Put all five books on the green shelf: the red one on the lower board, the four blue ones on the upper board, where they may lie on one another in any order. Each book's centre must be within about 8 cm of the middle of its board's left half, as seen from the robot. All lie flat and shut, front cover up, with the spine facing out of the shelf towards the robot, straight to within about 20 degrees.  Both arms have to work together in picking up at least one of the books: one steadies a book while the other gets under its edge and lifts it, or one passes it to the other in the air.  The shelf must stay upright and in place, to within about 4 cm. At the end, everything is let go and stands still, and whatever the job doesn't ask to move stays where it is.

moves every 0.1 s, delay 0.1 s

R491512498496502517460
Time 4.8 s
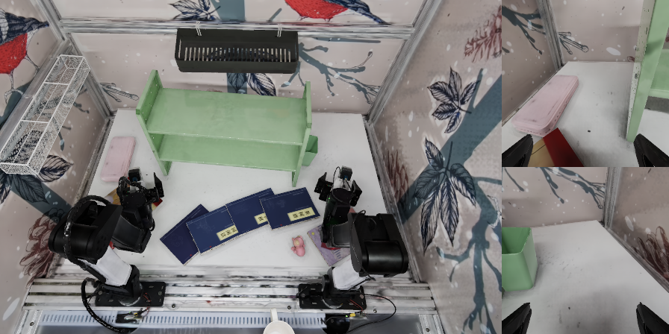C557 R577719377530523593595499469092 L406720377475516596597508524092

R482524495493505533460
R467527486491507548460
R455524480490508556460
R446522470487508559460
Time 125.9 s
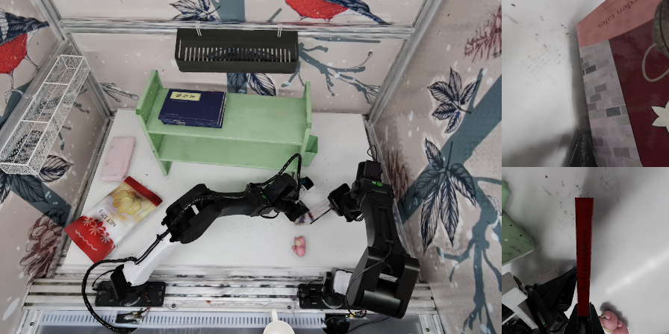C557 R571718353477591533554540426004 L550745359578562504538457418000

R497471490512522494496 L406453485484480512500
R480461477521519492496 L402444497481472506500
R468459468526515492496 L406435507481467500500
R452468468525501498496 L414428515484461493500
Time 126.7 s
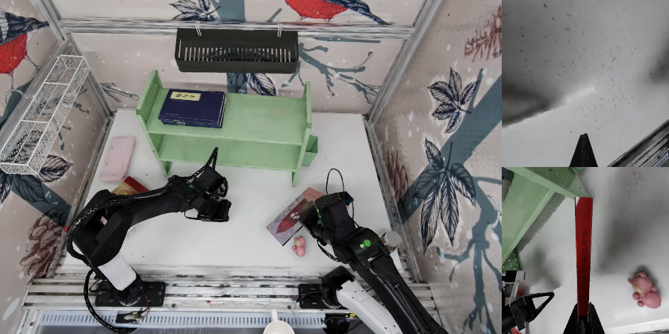C557 R541700335471572563568562461004 L477735347549587504587452487000

R417462525530490510496 L417443526499444484500
R419464532528502514496 L416447527505442485500
R422464534526510519496 L414449528509440487500
R430466533520519528496 L414451528513441489500
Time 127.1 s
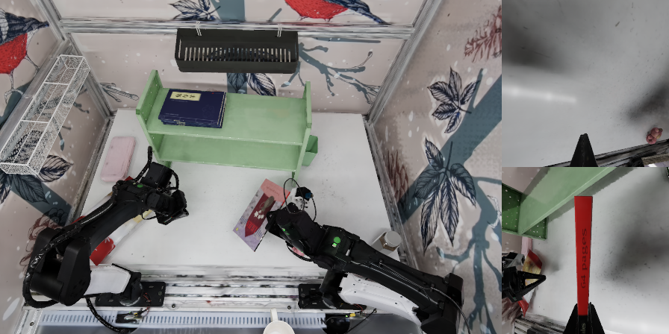C557 R514698335455559567574566492004 L444728348543588520575452546000

R435466531516525536496 L412452529517441493500
R444466529510528544496 L417453526520446496500
R451465528506529550496 L421453524522450499500
R456463534504529551496 L429453522524457502500
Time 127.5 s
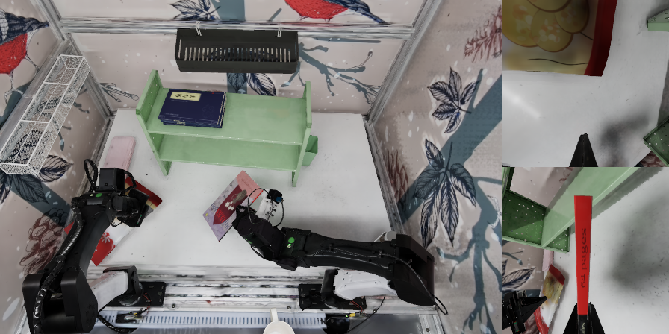C557 R496700340457545578565576492004 L420724348529587539537452580000

R458460540503529551496 L433452521524462504500
R458461549507529544496 L450455521524473505500
R462465555510529536496 L464456523523483507500
R462475558512530528496 L478458525523491508500
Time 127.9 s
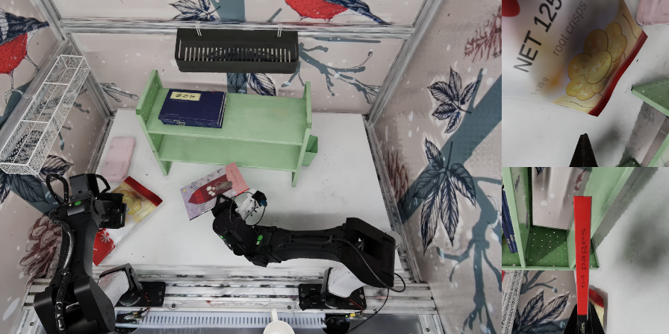C557 R482699348464529589534593483004 L402721346510586549502450587000

R464483560513531523496 L484459526522495508500
R469493559510527518496 L485459526522497508500
R476501557507522515496 L485459527522497508500
R492504557500518510496 L486459527522497509500
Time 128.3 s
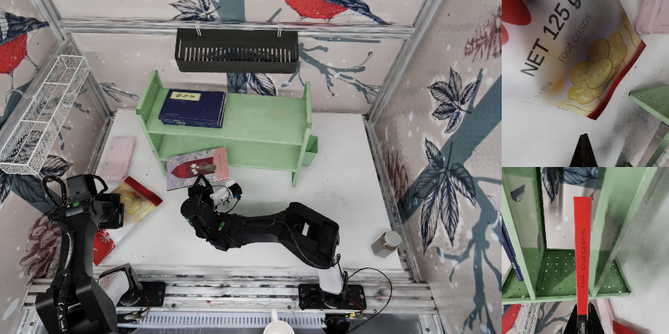C557 R465700366485514598515598488004 L400721346508586550497450587000

R501505558495515508496 L487459527522498509500
R506507556492512506496 L487460526521498508500
R505512554490510504496 L488466525518499507500
R502520548490506502496 L490473522515499506500
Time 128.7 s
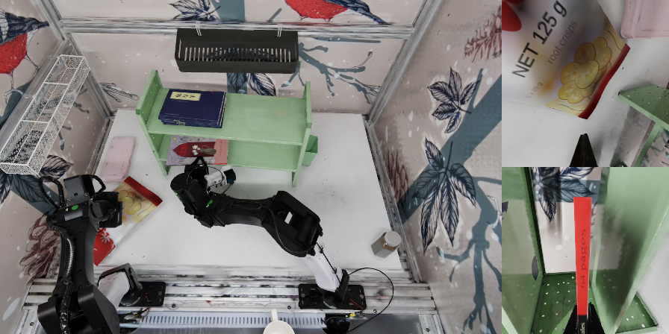C557 R463699381498515599507599485004 L400717347505583555497445583000

R499524544490504502496 L493481517511500505500
R500524535492503502496 L495488512508500503500
R500521530495503503496 L497492509505501502500
R501515519497502503496 L498495506503501501500
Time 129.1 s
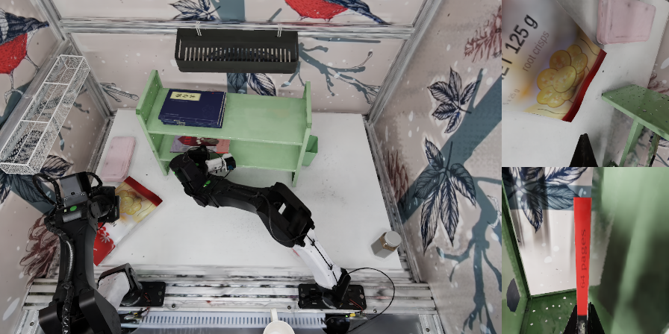C557 R464703396504524597505597476004 L397712351501577564498436577000

R500509513499502504496 L499497503
R500504508500502504496
R499504507500502504496 L500502499
R499504507500502504496 L501502499
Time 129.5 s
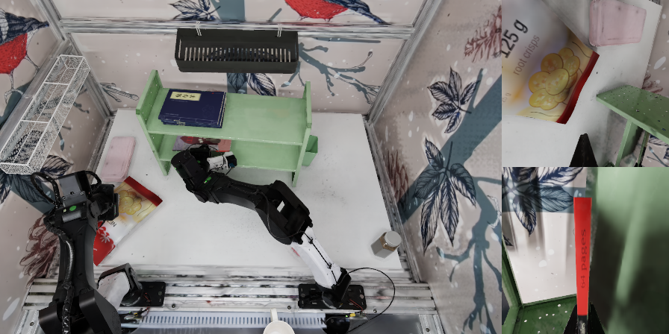C557 R465705399505526597505596474004 L397711352500575566499434575000

R500504507500502504496 L501502499
R500504506500501503496 L501502499
R500503504 L501501499
R500501503
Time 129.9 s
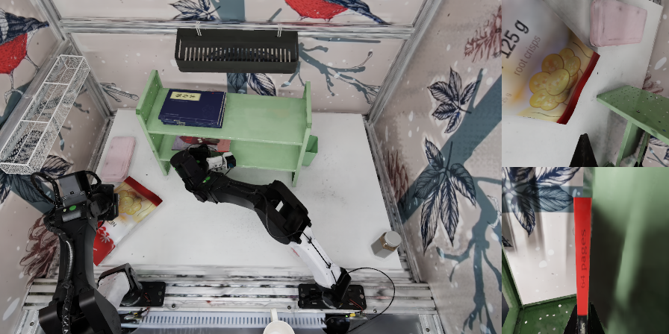C557 R464706400505526596503596474004 L397711352500575566499434575000

R500501502
hold
hold
hold
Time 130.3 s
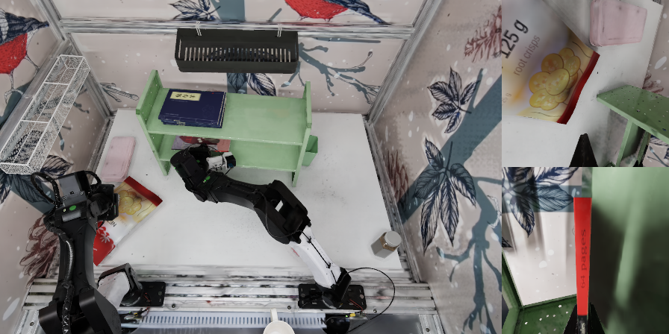C557 R464706400504526596502597474004 L397711352501575566499434575000

R500501500500500499536
R500502500500500499536
R499505499498498499525
R497507498495495498500
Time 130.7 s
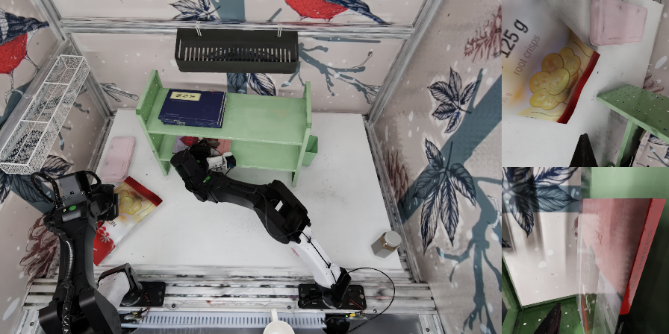C557 R464707400504526596502596474039 L397711352501575566499434575000

R495510497488489498500
R495513495481484496500
R497508495476481497500
R500508493473478495500
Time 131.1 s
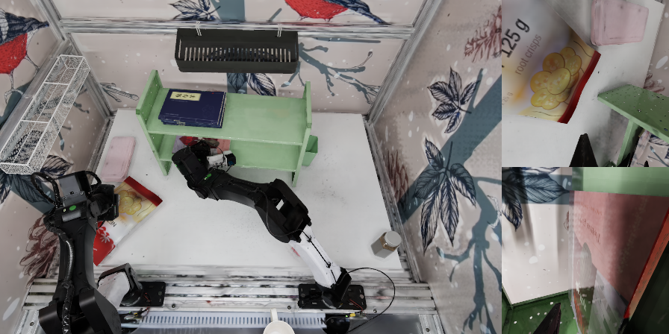C557 R463708402497534594505594466039 L397711352501576565499435576000

R501506488475479495500
R502503484478481495500
R503500470482482494500
R504498458485483494500
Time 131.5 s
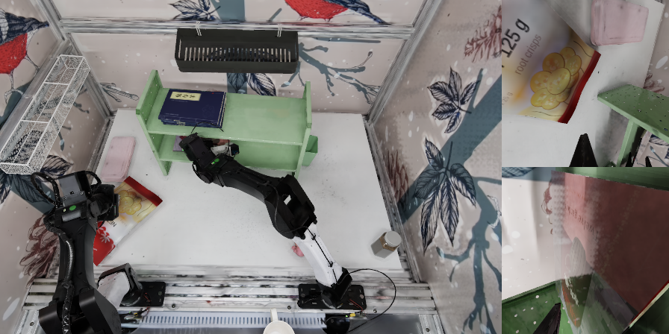C557 R463708404482552584511586450039 L397711352501576565499435576000

R506496449490488494500
R506495446494493496500
R501493443497496497500
R500491443
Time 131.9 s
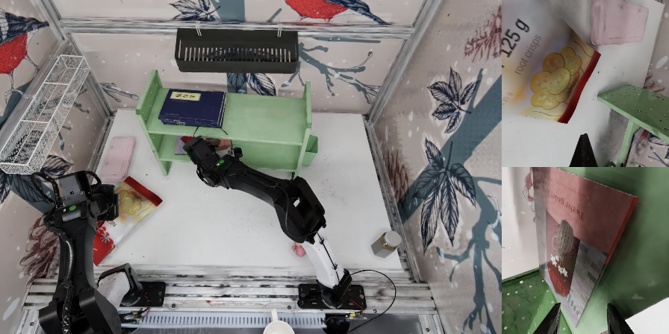C557 R464708393476560576520580443039 L397711352501576565499435576000

R502491448
R504488455500501499500
R507486470
R508486481501501499500
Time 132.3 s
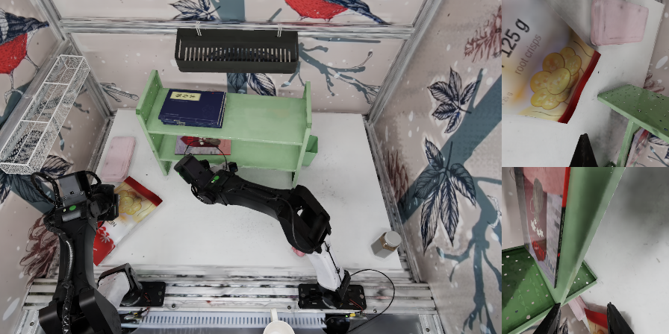C557 R461708378473562573524578442039 L397711352501576565499435576000

R511489489
R511491492
R511491493
R510490493
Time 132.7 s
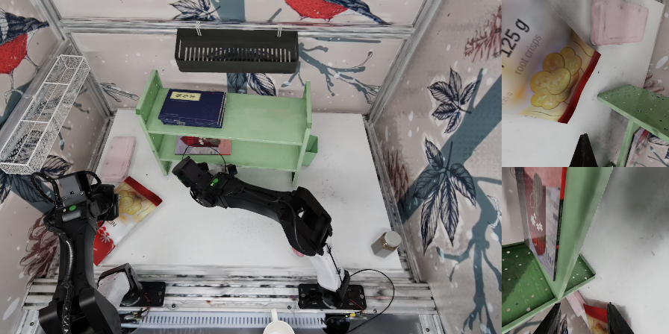C557 R460708376473562573524578442039 L397711352501576565499435576000

R510490493
R510490493
R508490494
R504493496
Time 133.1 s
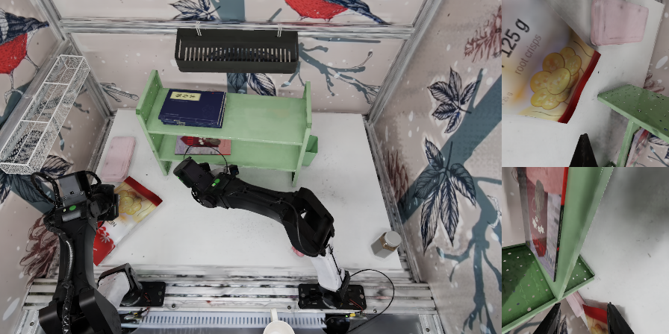C557 R462707376474563573524578442039 L397711352501576565499435576000

R502499498
R501504499
R500505500
R499503500
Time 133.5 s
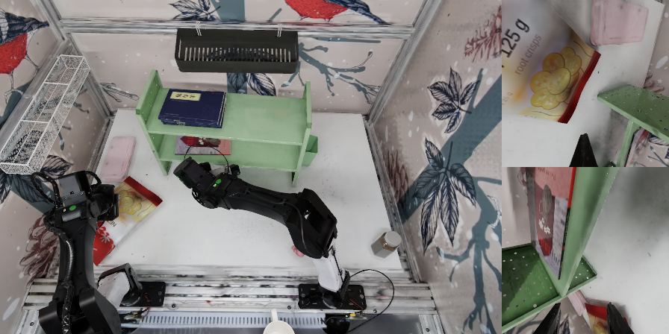C557 R463705374474562574523579443039 L397711352501576565499435576000

R499502500
R499502500
R499502500
R499502500
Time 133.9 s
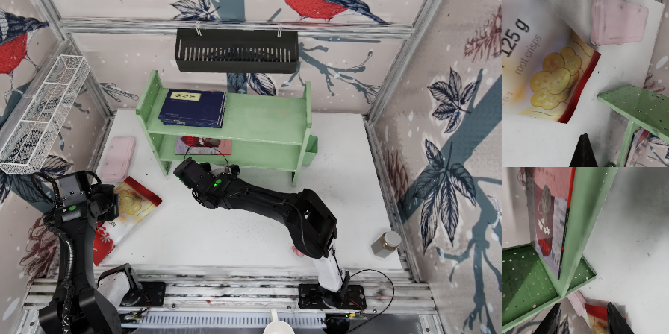C557 R463705374474562574524579443039 L397711352501576565499435576000

R499502500
R499502500
R499502500
hold
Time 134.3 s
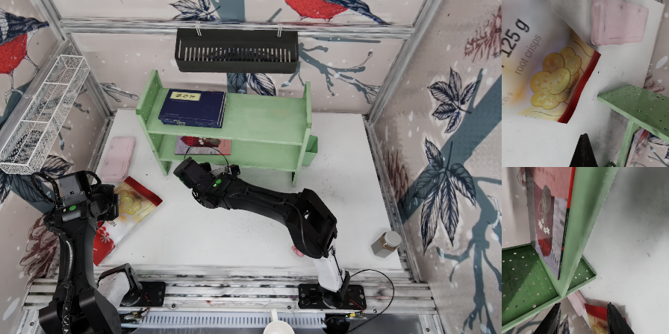C557 R463705374474562574524579443039 L397711352501576565499435576000

R499502500
hold
hold
hold
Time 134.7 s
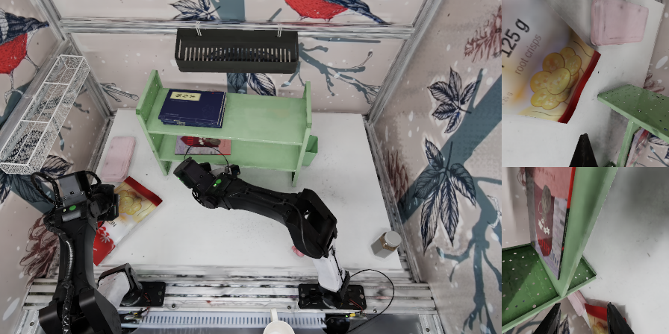C557 R463705374474562574524579443039 L397711352501576565499435576000

done
